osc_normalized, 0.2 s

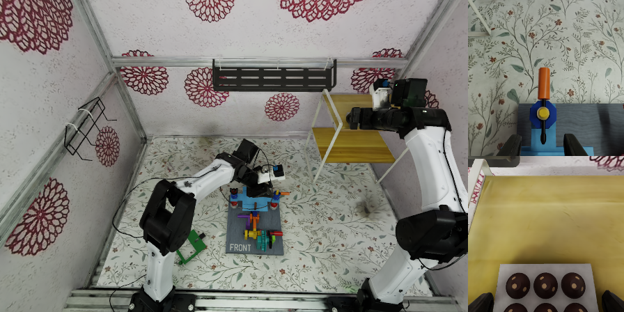R 502 -344 352, 78 1 -63, 1 -100 -1, 92. L 347 -41 142, -2 -71 -70, -100 3 0, 33. Camera -74 76 833, 65 2 -76, 2 -100 -1

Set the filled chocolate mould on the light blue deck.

[0.001, 0.004, 0.001, -0.007, -0.001, -0.004, -0.12, 0.000, 0.000, 0.000, 0.000, 0.000, 0.000, 0.30]
